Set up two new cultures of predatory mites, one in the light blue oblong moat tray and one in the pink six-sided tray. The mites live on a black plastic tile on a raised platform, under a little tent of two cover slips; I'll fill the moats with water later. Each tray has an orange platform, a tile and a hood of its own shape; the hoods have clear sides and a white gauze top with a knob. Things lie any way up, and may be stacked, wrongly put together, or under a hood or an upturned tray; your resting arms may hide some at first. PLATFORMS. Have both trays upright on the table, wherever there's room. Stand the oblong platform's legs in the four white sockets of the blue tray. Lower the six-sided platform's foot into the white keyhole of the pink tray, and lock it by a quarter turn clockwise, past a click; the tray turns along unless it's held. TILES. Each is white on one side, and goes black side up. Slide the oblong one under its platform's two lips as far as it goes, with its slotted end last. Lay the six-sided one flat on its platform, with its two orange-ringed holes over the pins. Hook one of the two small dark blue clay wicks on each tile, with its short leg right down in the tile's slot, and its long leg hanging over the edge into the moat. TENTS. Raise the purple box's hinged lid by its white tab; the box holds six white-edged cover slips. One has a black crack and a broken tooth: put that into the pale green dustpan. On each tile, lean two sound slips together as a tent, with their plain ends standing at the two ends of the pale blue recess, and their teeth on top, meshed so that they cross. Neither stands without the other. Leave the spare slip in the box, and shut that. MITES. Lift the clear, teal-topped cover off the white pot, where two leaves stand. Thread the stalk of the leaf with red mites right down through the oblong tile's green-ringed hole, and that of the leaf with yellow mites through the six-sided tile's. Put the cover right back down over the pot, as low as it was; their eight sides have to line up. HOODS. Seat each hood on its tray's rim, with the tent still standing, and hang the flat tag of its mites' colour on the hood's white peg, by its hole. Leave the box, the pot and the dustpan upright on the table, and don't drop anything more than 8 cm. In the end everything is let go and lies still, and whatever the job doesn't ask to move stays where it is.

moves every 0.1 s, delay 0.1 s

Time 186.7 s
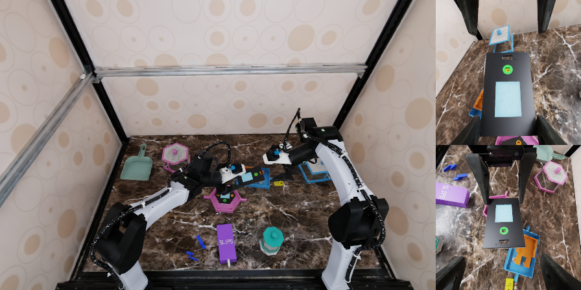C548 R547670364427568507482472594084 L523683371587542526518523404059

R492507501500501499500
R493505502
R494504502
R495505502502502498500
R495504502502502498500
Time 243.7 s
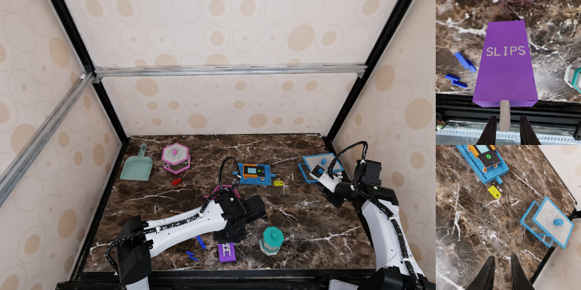C548 R593684354478574564563460567018 L506700317500599514600499509023

L499494515533496501500
L499493515533495501500
L499491516534495500500
L498489515534495500500
L497488515534496500500
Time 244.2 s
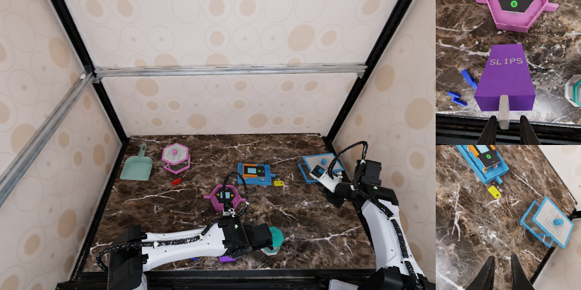C548 R593684354478574564563460567018 L506701318496588547600500508023

L497486515535496499500
L497486514535496499500
L497486514534496500500
L498486513533497500500
L497490512525497501500
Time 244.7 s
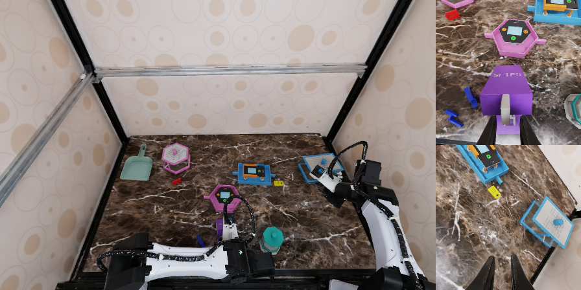C548 R593684354478574564563460567018 L506699320496564577600497508023

L497493511517497501500
L497493510511498500500
L497494508509499500500
L497495506507499501500
L496496506506499501500
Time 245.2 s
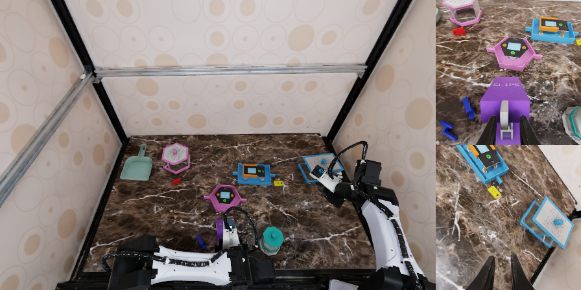C548 R593684354478574564563460567018 L506699321495556583599496509023

L497497504505499501500
L497499503503500502500
L498500502
hold
hold
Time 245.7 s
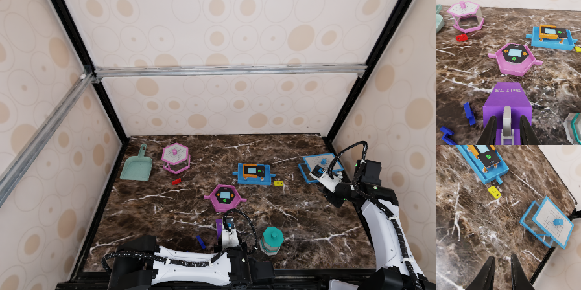C548 R593684354478574564563460567018 L505697322494552585599496510023

hold
hold
L500501499499500501495
L500501499499500500495
L501501499499500500490
L500500500499500500491
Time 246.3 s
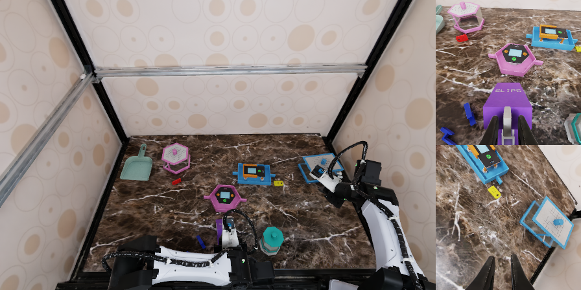C548 R593684354478574564563460567018 L505698322494552585599496510018

L500500500499500500492
L500500499500500500494
L501500499500500500495
L501500499500500499495
L501500500500500499495
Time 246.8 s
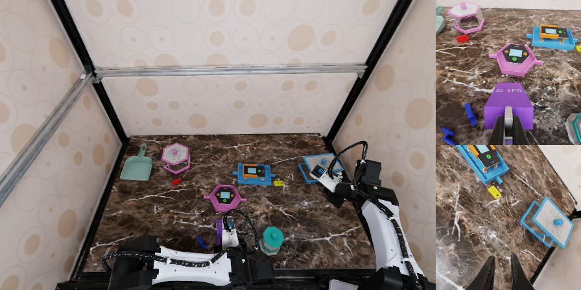C548 R593684354478574564563460567018 L505698322494552585599497509008

L501500500500500499495
L501500500500500500505
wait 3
L500497507494500499500
L499493514488500498500
L499491520482500497500
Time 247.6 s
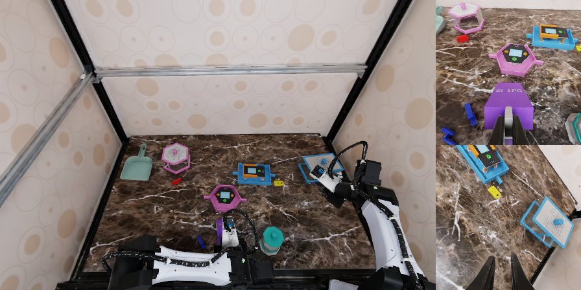C548 R593684354478574564563460567018 L505697323494553584600498509008

L498490523478500495500
L498491524477501496500
L498492523477503496500
L498494522478504496500
L497496522478504497500
